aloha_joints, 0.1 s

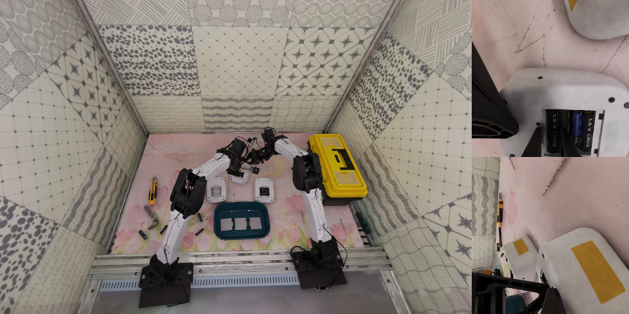R joints 12 145 121 -52 -55 1, 482 -58 63, -5 83 -56, 27 -53 -81, 0. L joints -36 135 111 -41 2 79, 449 -29 52, 32 -30 -90, -83 37 -42, 18. Camera -110 63 902, 60 -7 -80, -9 -100 2
[-0.629, 2.354, 1.943, -0.712, 0.038, 1.385, 0.20, 0.208, 2.530, 2.104, -0.915, -0.956, 0.017, 0.00]

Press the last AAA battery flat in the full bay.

[-0.630, 2.311, 1.929, -0.709, 0.032, 1.380, 0.26, 0.206, 2.532, 2.088, -0.906, -0.929, 0.034, 0.00]
